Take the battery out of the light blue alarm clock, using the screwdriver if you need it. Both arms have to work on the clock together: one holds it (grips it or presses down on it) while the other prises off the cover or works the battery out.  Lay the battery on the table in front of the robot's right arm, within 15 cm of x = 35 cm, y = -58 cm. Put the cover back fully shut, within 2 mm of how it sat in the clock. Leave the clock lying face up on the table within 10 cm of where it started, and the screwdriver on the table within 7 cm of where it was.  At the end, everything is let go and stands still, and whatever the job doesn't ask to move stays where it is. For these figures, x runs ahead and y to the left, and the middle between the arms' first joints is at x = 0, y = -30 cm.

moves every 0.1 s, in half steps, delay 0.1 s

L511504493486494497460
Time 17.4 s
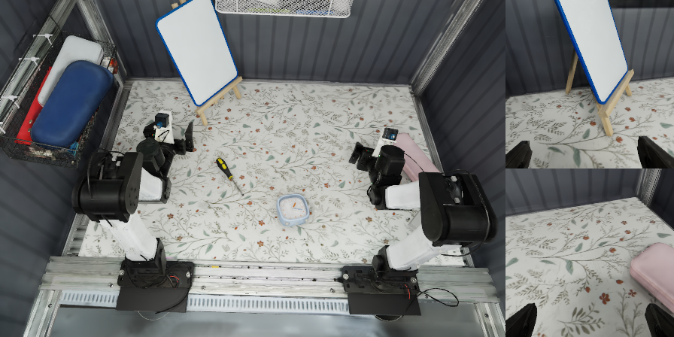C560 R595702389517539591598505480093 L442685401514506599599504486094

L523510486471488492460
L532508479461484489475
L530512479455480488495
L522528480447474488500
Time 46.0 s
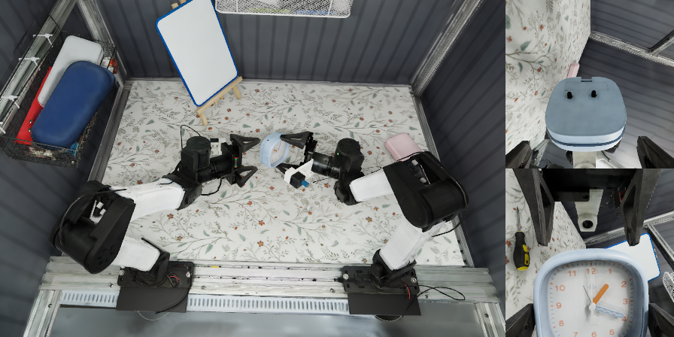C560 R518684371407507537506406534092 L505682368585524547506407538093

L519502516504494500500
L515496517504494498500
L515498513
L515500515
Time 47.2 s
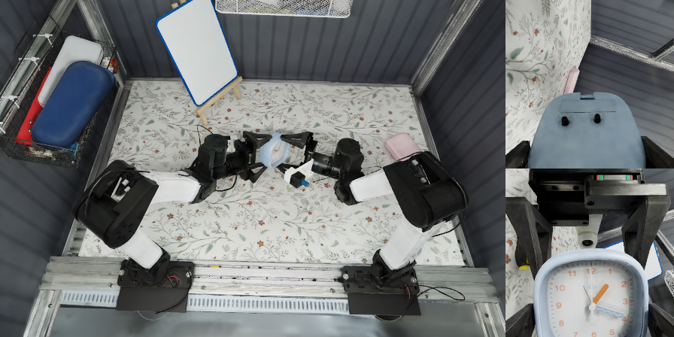C560 R519685371408508538506406535092 L512684374583524550505407537093

L502500498500500500460
L502502496500502500460
L502502496500502500460
L502502496500502500460
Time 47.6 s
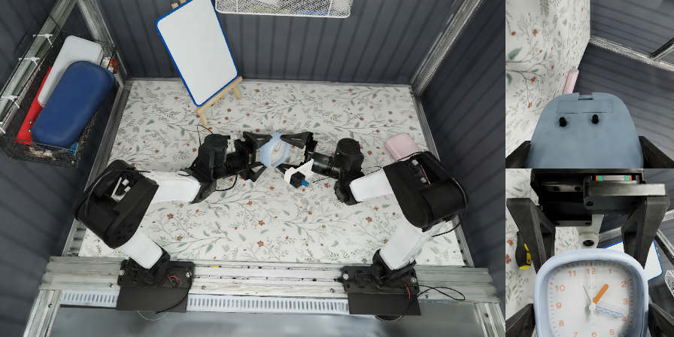C560 R519685371408508537506406535092 L512684374583524550504407537089

L502502496
L502502496
L502502496
L502502498
L502502498
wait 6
L500502496
L500502496
R500498500500500502514
hold
L500502496
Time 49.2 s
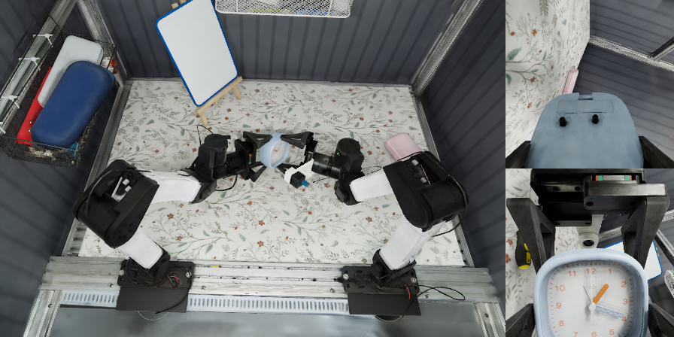C560 R519685371408508538506406534093 L513684374583523551504407536088

L500506496
R500504500 L500510496
R500506500 L500510496
R500506500 L498510496
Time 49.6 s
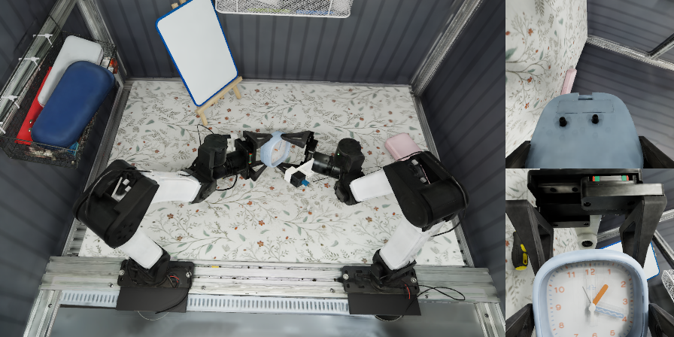C560 R519684372408506538507406534093 L513683374583522551503406535088

R500506500 L498510496
R500504500 L498510496
L498508498
L500506498
L500506498
L500506498
L500506498
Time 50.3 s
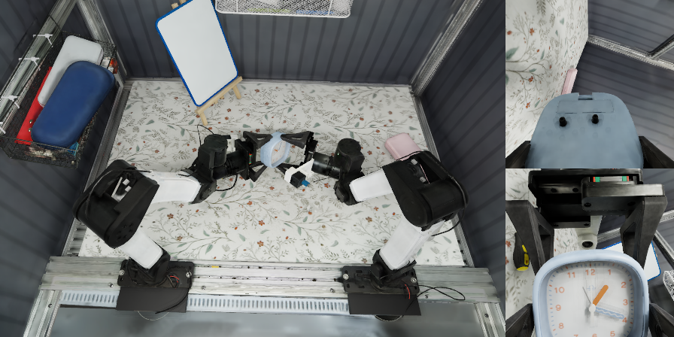C560 R519684371407507537507406535093 L513683374583523550504407536088

L498506498
L498504500
hold
hold
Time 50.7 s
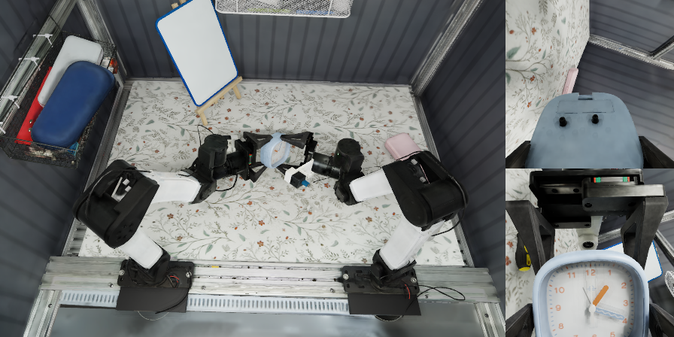C560 R519685371407507536506407536093 L513684373584523550504407536088

hold
R515494489
R528490478
R537484467498504498500
R543478466494506497500 L497498506
R538474471483512493500 L493504507515496511490
R532478477475516490500 L488512503526496520490
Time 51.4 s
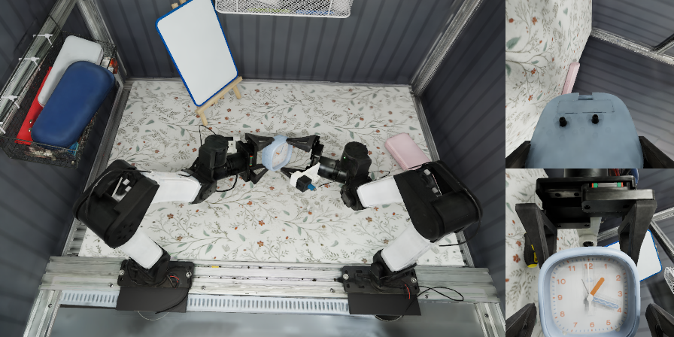C560 R523682367408509539507407537093 L514684372585524546506407537088

R526494478459520485500 L488508501536498525490
R525528482440522479500 L496488502546502524490
R523542486430526476500 L499472506554504523490
R523542484428528476500 L499466506558504521490
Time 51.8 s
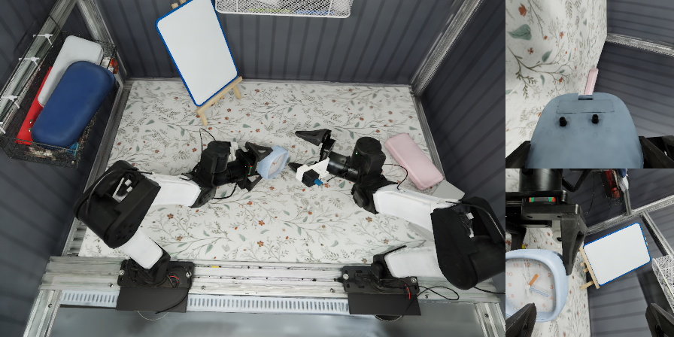C560 R527672365413514547508409541093 L512693369581534547522407530088

R522544476426528476494 L497462506560506521490
R524546472426528476494 L499458506560506521490
R526544470426528476489 L501452508562506519490
R527540468428528476492 L503450508562506519490
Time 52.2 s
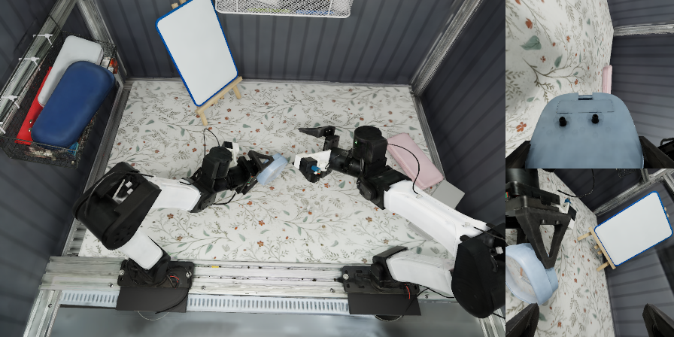C560 R529670365421532553508421561087 L511697366579539548539408511088

R529538465430528476489 L505452508562504519490
R529536461430528476492 L505448508562504519490
R527538460432528476489 L507446507564504517490
R525542460432528476492 L509442509564504517490
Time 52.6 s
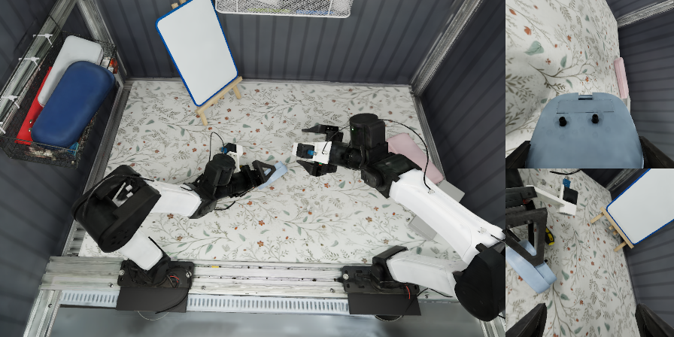C560 R532667364431551552512437577074 L511700362575542550553416491088

R523552462430530476489 L511442511563504515490
R523554462430530476492 L513438511563504515490
R521552460432530476489 L515436511565504513490
R519548460434528476492 L517436509565502513490
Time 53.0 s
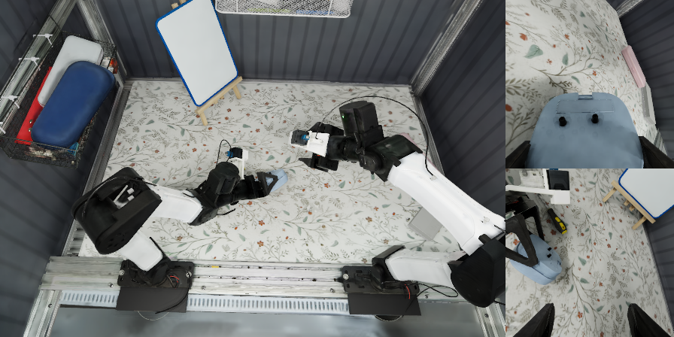C560 R533668363443568546519456588060 L511703359572544553565429471088

R515548461434528476489 L519434508565502513490
R515548461434530476493 L519436510563502513490
R513552459434530476489 L519438510561500513490
R512552457436530475492 L519440508559500513490
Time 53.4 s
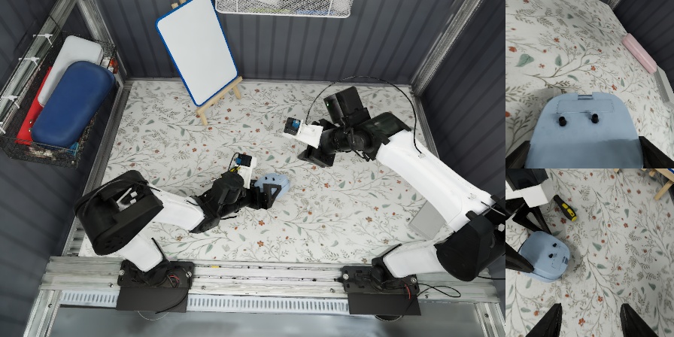C560 R532670364454582535528476593047 L513703355570543557571448452088

R508552457436528477489 L520446504559500513490
R506552455436528477493 L520448504557500513490
R504550457436528475489 L520448504557500513490
R504550455436528475492 L520444504557500511490
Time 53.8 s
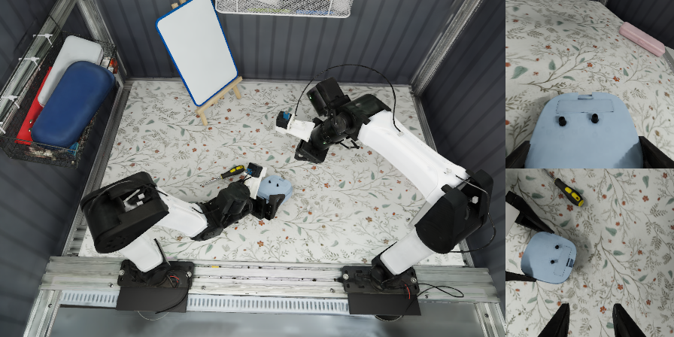C560 R531674364465591520540496592034 L516704351568541560573471438088

R504548453436528475488 L522442504557500511490
R504546451436528475492 L522444502557498511490
R502544448440524477500 L517442509544496500490
R499542446442522481500 L511440517533492491490
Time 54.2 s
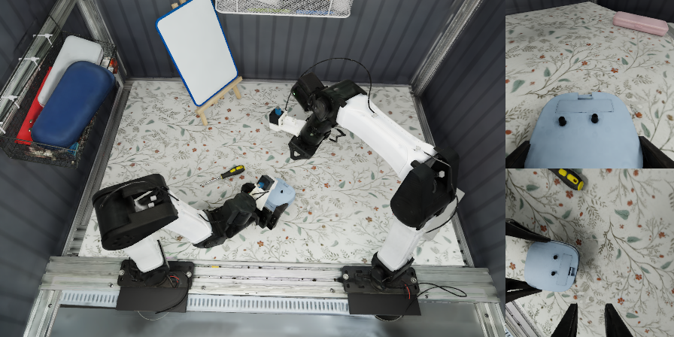C560 R528680366474597504552511584021 L518705347566539564571496429088

R501542440448518484500 L506438526523490484490
R501538442455514488500 L510440523518490480490
R499532444463510489500 L510444519514492479490
R498526448469506493500 L512444519512492479490
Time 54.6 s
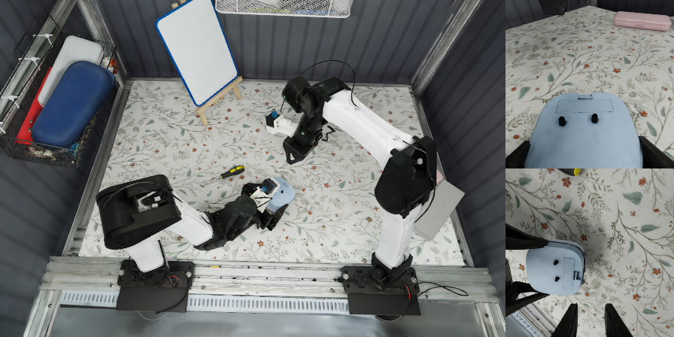C560 R527685365479597492561519577021 L518704347565536567571503429088

R498524450473502492500 L511450515510494479490
R500526452473502494500 L511456511509496483490
R500530454475500494500 L511464509507498485490
R500536454475500494500 L508474505503500490490
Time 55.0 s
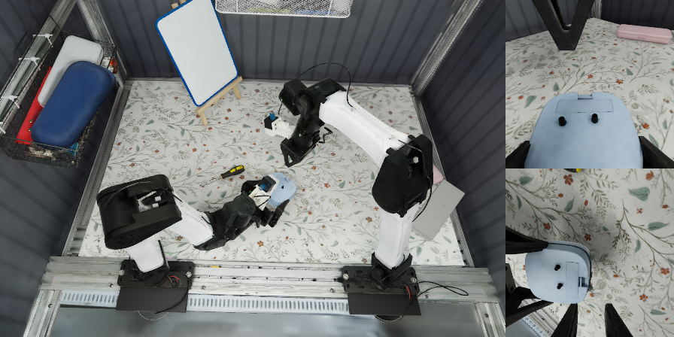C560 R526687364479597490562521575021 L518700349565531570573502432088

R502532454475500492500 L508482503501500494490
R502528456475500492500 L506488501
R504522457477500494500 L504492502
R506520457477500494500
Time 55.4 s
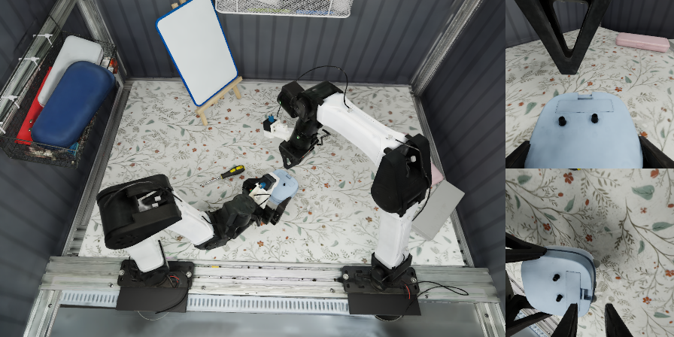C560 R525689363480597489563522575021 L519697350565527571573501432088

R506518457477500494500
R508518455477500494500
R509516459479498494500
R509512467483498493500 L500506498
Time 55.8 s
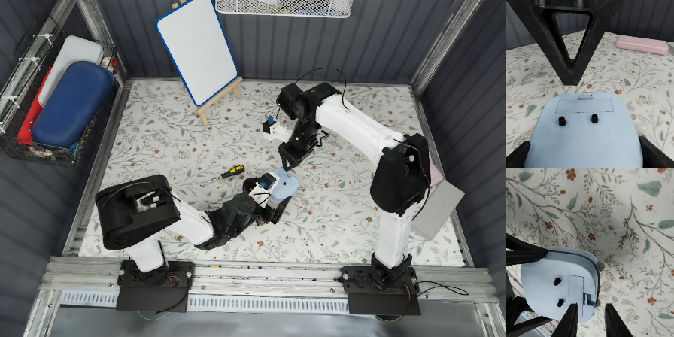C560 R525690361480597486563524574021 L519696350566526571573501432088

R506504479490500495500 L498506498
R505500490494500499500 L500506498
R504498496 L500504498
hold
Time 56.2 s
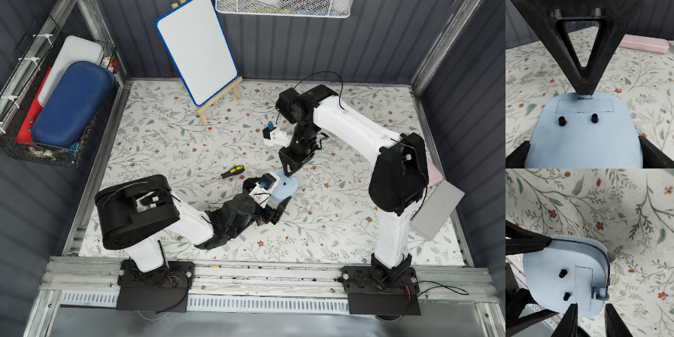C560 R526691358482596479563527573021 L519697350565527571573501432088

hold
R502500504
R502500504
hold
R500500504
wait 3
R498504504502502502500
R496510502500504504500
R494514503501506506500
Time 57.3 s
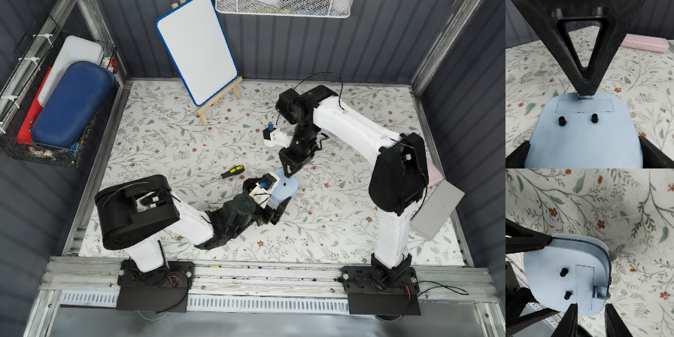C560 R526692357482596478563528572021 L519697350565528570573501432088

R490512505501508508500
R489508507503506508500
R491504509504506506500
R493504509504504506500
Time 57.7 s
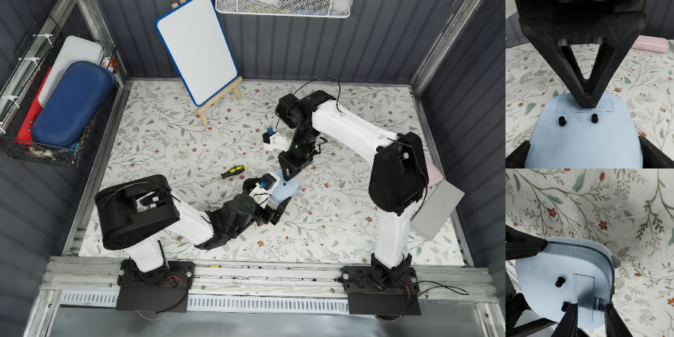C560 R525695356481595477564530571021 L519697349565528570573501432088

R495504506504504504500
R492502503
R492498501 L500496502
R490494499 L500494502
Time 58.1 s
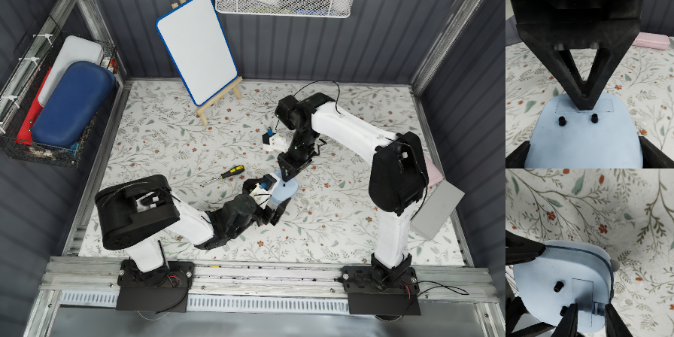C560 R525696357480595477564530571021 L519698349565529570573502432088

R490492497 L502492502
R488488495 L502492502
R485486491 L502492502
R485486491 L502490502
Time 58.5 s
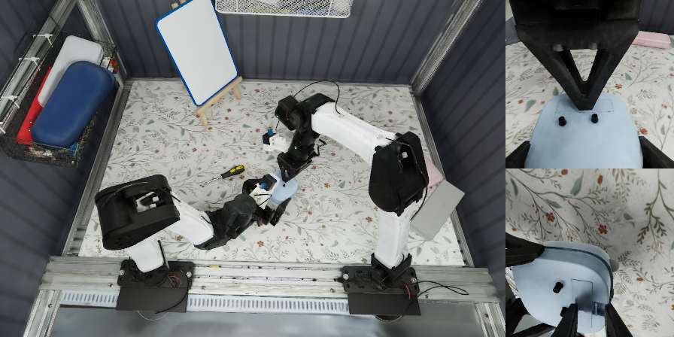C560 R525697357480595477565530569021 L519698349565530570573502432088

R485486491 L502492502
R485486493 L502492502
R485486491 L502490502
R487486493 L502492502
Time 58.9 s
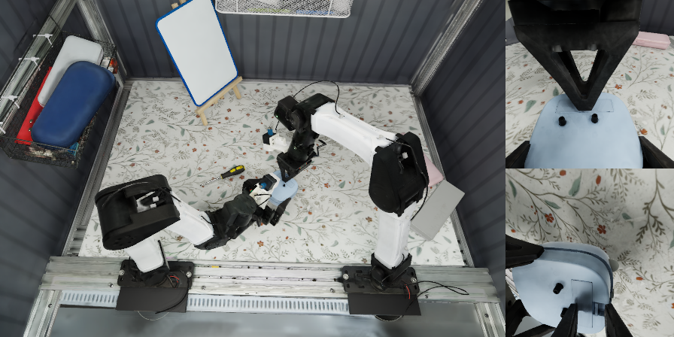C560 R525696357480596479566529569021 L519698349565529570573502432088

R487490493 L502494502
R494496497
R494498499
R494498499
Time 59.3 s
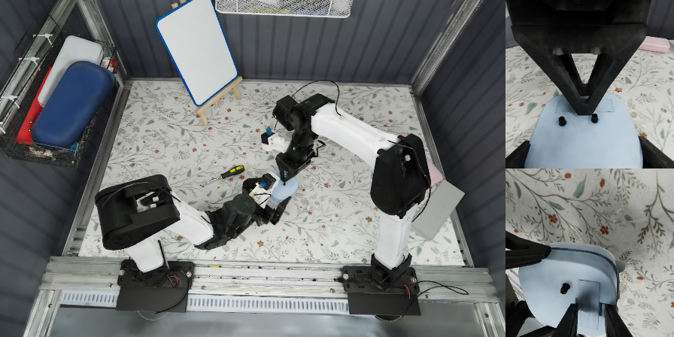C560 R524695356480596480565528570021 L519697350565527571573501432088

R494498499
R494498499
R494498499
R494498499
R496498498
R496498498
R496498498
R496498498
R496494498
R496490496
R496486498
R496480498
R496480498
R496482498
R496488496 L500508498
R496488496 L500508498
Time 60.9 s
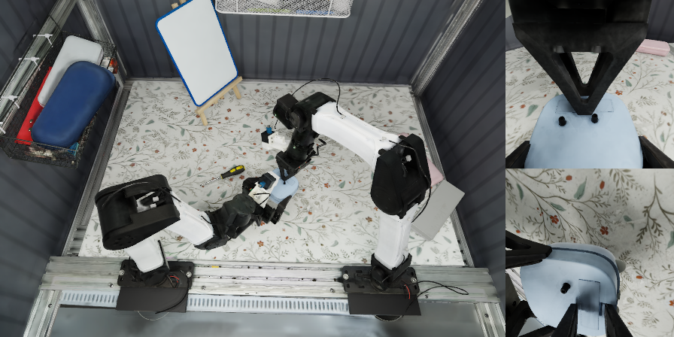C560 R524694356480596481566528570021 L519696350565526571574500433088

R496490496 L500508498
R496490496 L500508496
R496490496 L500508496
R498494496 L500508496
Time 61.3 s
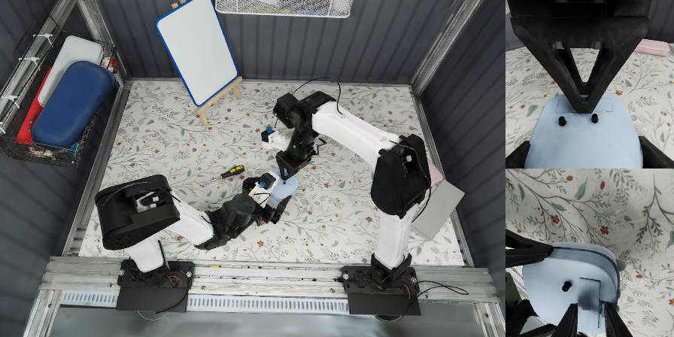C560 R524693356480596481565528570021 L519696350565526571574501433088

R498498496 L500508498
R504504500
R511508507503500494500 L500496502
R517510513507500489500 L500494502
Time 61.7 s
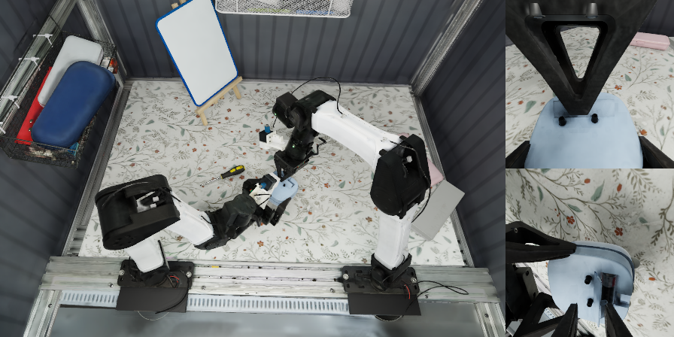C560 R521691354475594477564534569021 L519698349565529570573501432088

R517510513507500489500 L500492502
R517510513507500491500 L500492502
R519510516507500491500 L500492504
R520508518505500492500 L500494504
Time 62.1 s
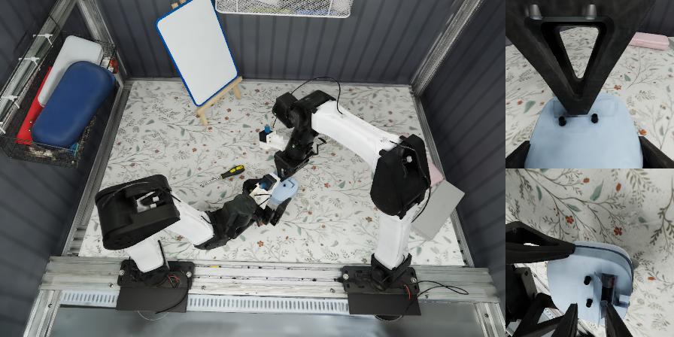C560 R521691354476594477564533569021 L519698349566529570573501431088

R522506518503500494500 L498494502
R524506520 L500496502
R522496518 L498496502
R522488518
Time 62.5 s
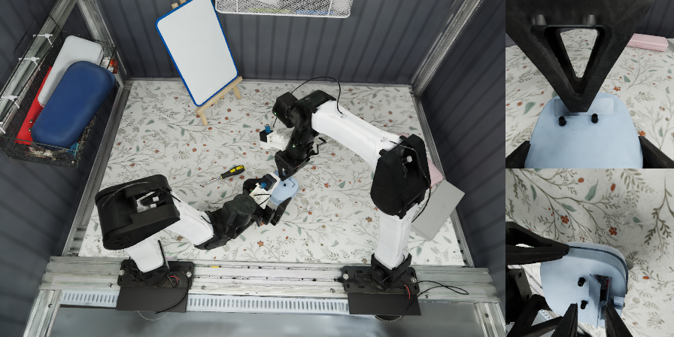C560 R522692355477595479564531570021 L520697349566528570573501431088

R519488514499516492500
R519494510499532488500 L496510498
R519500508497548486500 L494516499499500506490
R521498506497556484500 L494516499499500506490
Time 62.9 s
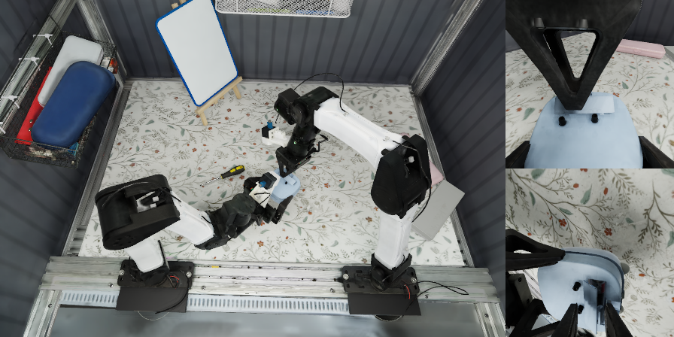C560 R523690357477595481569530566021 L520695350567525570573499431088

R521496508499560484500 L494516499499500506490
R519490508499562484500 L494516497499500506490
R519488508501562486500 L494516499499500506490
R517490507501562486500 L494516499
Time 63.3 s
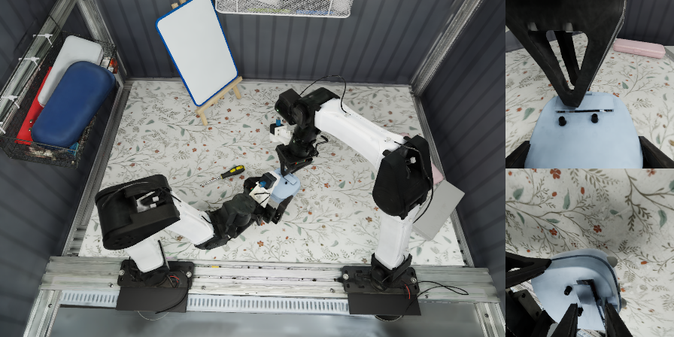C560 R524690358479596484587526541021 L520695350567525570573499431088

R514492505503562486500 L494514499
R512492503503562484500 L496512496
R512494503503562484540 L496510498
R512494505503562484540 L496510498
